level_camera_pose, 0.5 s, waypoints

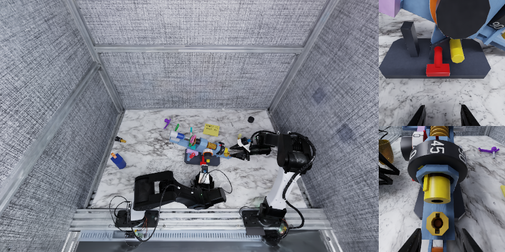R 248 798 458, -95 31 7, 7 -1 100, 44. L 79 831 339, 10 42 90, 100 -4 -9, 40. Camera 878, 0 78 63, 100 0 0
R562700365405531507507499600044 L520708335510542590600496491040

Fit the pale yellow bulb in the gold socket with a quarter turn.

R574696375415552502504502600044 L518707335508541591600497492040
